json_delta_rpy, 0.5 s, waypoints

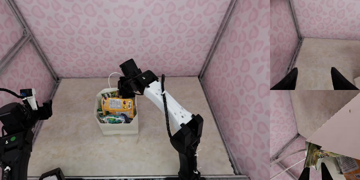R 386 16 280, 42 50 -76, -83 -13 -54, 21. L 299 373 302, 93 8 -35, 9 -100 0, 64. Camera -116 -66 880, 64 1 -77, -1 -100 -1

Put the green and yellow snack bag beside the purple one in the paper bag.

{"right": {"position": {"x": -30.8, "y": -36.1, "z": 105.3}, "rotation": {"roll": -11.4, "pitch": -17.7, "yaw": 24.5}}, "left": {"position": {"x": 0.0, "y": -0.1, "z": 0.0}, "rotation": {"roll": 0.0, "pitch": 0.0, "yaw": -0.1}}}
